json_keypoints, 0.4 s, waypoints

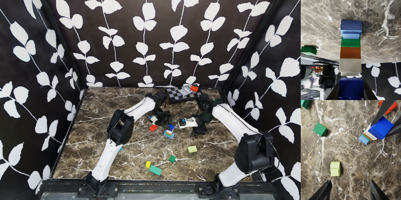R 273 -184 148, -5 33 -94, 99 12 -2, 60. L 322 -76 102, -35 -60 -71, 87 -49 -2, 31. Camera -125 52 898, 64 -1 -77, 0 -100 1
{"right": {"points": [279.2, -224.1, 260.6, 232.9, -189.0, 148.2, 312.3, -179.6, 147.0]}, "left": {"points": [364.5, -3.6, 187.8, 344.1, -88.5, 101.7, 299.8, -63.6, 102.6]}}

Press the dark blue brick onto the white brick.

{"right": {"points": [279.5, -224.1, 260.6, 232.3, -189.1, 148.4, 313.0, -179.5, 146.9]}, "left": {"points": [363.0, -4.7, 181.2, 329.0, -81.5, 94.9, 311.6, -71.5, 95.2]}}
